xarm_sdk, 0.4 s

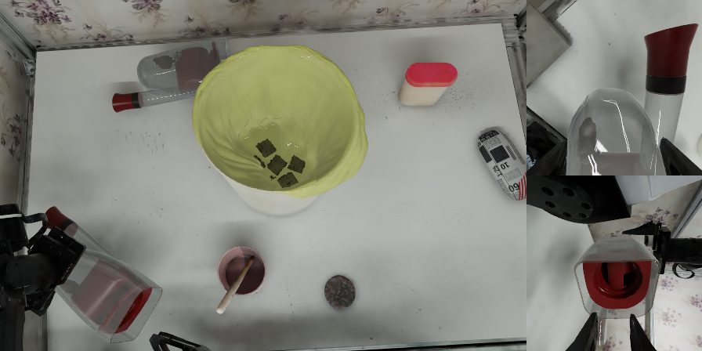R 91 198 169, 57 81 -14, 3 15 99, 29. L 213 374 176, 16 5 -99, 85 -52 11, 81. Camera 152 -1 1013, 26 3 -97, 0 -100 -3
right.set_servo_cartesian([91.3, 197.5, 168.8, 97.8, 3.4, 145.3])
right.set_gripper_position(254)
left.set_servo_cartesian([213.4, 374.2, 176.4, 173.8, -7.1, 59.2])
left.set_gripper_position(716)

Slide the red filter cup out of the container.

right.set_servo_cartesian([98.7, 211.7, 164.1, 98.6, 4.1, 145.8])
right.set_gripper_position(249)
left.set_servo_cartesian([213.4, 374.2, 176.4, 173.8, -7.1, 59.1])
left.set_gripper_position(350)
